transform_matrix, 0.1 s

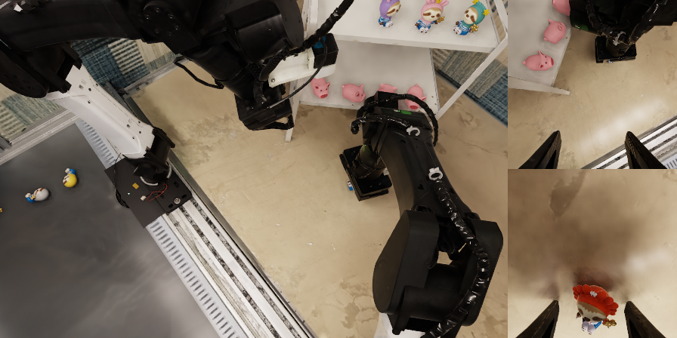R 337 -8 21, 5 -2 -100, -39 -92 0, 65. L 206 129 275, 48 -25 -84, -47 -88 0, 59. Camera -22 -80 700, 27 33 -91, 78 -63 0
right matrix: 0.918 -0.394 0.047 0.337 -0.394 -0.919 -0.021 -0.008 0.051 0.001 -0.999 0.021; gripper: 0.065
left matrix: 0.741 -0.474 0.475 0.206 -0.401 -0.881 -0.253 0.129 0.539 -0.003 -0.843 0.275; gripper: 0.059

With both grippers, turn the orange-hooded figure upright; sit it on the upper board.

right matrix: 0.920 -0.388 0.057 0.342 -0.388 -0.922 -0.020 -0.010 0.060 -0.003 -0.998 0.021; gripper: 0.066
left matrix: 0.740 -0.473 0.477 0.206 -0.400 -0.881 -0.253 0.130 0.540 -0.003 -0.842 0.275; gripper: 0.060
